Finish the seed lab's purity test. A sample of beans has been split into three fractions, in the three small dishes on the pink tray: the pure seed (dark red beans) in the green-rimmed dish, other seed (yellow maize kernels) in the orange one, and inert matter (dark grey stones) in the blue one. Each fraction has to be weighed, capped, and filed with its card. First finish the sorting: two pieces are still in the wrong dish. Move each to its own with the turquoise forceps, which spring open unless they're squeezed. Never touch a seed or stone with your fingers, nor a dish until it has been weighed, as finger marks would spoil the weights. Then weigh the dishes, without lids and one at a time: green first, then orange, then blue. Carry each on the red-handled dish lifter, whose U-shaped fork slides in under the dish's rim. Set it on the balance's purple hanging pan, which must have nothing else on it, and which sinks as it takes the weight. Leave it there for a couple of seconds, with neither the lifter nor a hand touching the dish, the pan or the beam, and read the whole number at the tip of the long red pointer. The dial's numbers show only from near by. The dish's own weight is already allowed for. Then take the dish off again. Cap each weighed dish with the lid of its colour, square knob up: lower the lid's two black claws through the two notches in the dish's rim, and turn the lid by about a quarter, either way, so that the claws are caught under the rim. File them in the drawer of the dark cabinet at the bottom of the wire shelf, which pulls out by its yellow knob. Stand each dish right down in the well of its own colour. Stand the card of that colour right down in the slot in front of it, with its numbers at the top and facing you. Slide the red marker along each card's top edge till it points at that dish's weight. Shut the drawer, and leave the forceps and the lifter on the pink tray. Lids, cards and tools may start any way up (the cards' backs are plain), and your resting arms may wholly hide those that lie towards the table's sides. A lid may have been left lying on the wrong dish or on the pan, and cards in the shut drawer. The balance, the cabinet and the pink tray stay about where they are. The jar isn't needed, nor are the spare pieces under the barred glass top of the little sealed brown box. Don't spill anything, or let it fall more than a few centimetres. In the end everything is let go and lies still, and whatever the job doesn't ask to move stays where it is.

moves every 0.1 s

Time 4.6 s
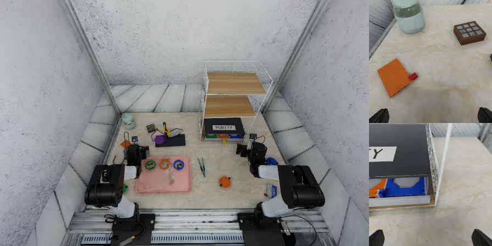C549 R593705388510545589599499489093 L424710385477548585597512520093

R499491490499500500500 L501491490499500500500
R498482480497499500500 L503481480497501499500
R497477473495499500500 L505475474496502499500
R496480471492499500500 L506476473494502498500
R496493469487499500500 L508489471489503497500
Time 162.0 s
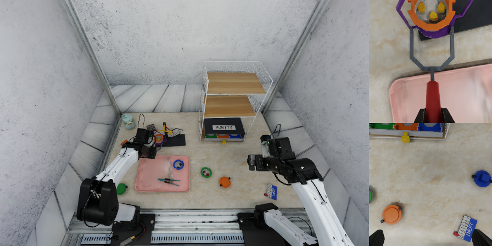C549 R583667340501584555600499500093 L450699369508589545598500482014

L503493508
L503494507
L502496505
L501498502
hold
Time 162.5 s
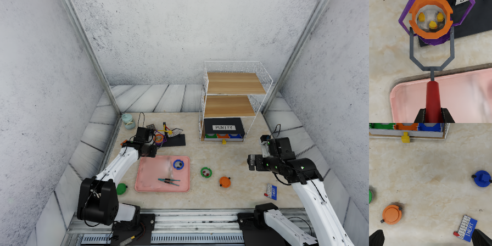C549 R583667340501584555600499500093 L450697371509588547598500482014

hold
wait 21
L501499506
L501498512
L502499516
L502501516
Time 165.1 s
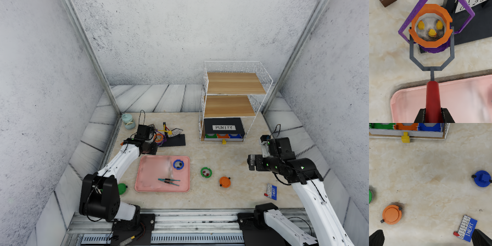C549 R583667340501584555600499500093 L451696375509588547598500482014

L502503514
L501503513
L501503511
L500502507
L500502507
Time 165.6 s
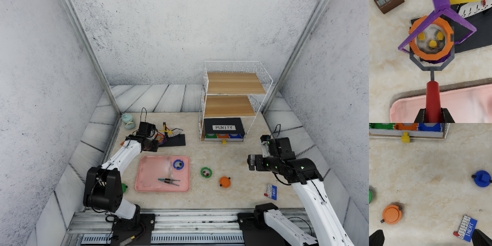C549 R583667340501584555600499500093 L452697379509588547598500482014

L501502508
L501503510
L501504509
L500503506
L499502503
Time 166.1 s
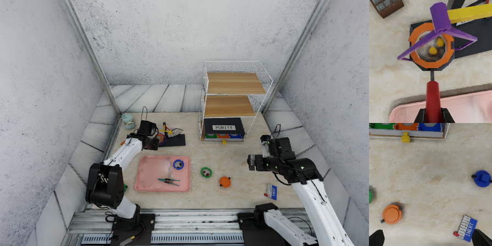C549 R583667340501584555600499500093 L452698382509588547598500482014

L499501502
L499502501
L499502501
L499502501
L499502500
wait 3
L500496500
L500491500
L500486500
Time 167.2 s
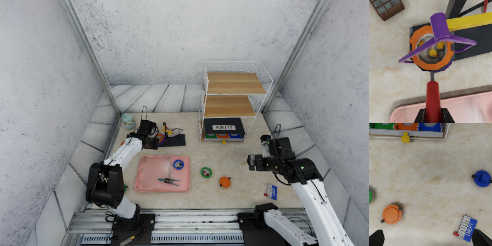C549 R583667340501584555600499500093 L452696383509587548598500482014

L500483498
L499483494
L498483491
L496487481
L495490473
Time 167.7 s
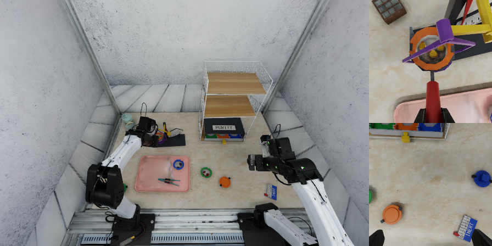C549 R583667340501584555600499500093 L452691382509588547598500482014

L495491467
L494496462
L494501463
L494503467
L495504472
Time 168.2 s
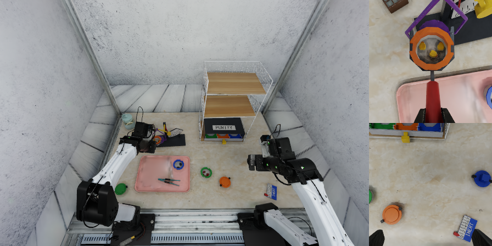C549 R583667340501584555600499500093 L450688371509587548598500482014

L497504480
L497504482
L497503483
L497503481
L497502481
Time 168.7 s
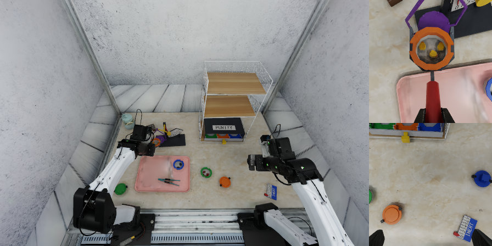C549 R583667340501584555600499500093 L450688367509587548598500482014

L497503482
L497503482
L498504484
L498504487
L498504490
